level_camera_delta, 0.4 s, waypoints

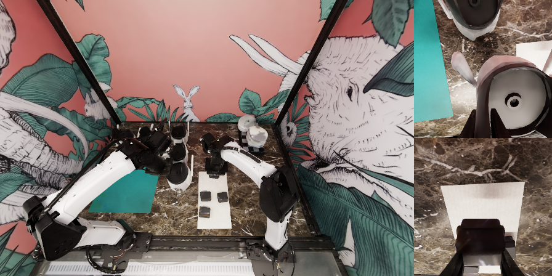R 44 689 344, -5 100 2, 100 6 -4, 41. L -173 611 316, 14 96 23, 99 -12 -9, 17. Camera 795, 1 77 64, 100 -1 0

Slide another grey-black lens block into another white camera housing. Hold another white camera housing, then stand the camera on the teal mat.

R546465494503500514459 L548476502508485467483
